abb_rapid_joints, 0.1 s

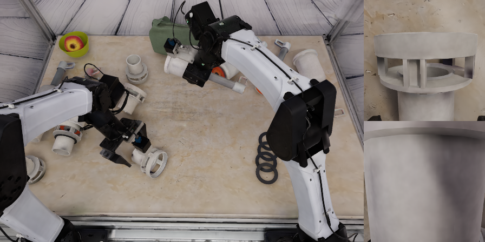R joints 30 136 130 -61 0 -39, 486 -30 123, 36 20 -91, 88 -40 26, 71. L joints -16 104 64 -60 30 106, 241 147 55, -27 -44 -86, -86 51 1, 78. Camera 5 1 695, 47 2 -88, 1 -100 -1
T_ROB_R: MoveAbsJ [30.2,136.0,130.2,-60.6,0.2,-39.0], vmax, fine, tool0;
T_ROB_R: g_MoveTo 70.9;
T_ROB_L: MoveAbsJ [-16.3,103.7,64.3,-59.9,30.2,106.4], vmax, fine, tool0;
T_ROB_L: g_MoveTo 77.9;

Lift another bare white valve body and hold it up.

T_ROB_R: g_MoveTo 54.1;
T_ROB_L: MoveAbsJ [-18.9,104.2,61.6,-53.6,30.4,102.6], vmax, fine, tool0;
T_ROB_L: g_MoveTo 78.9;
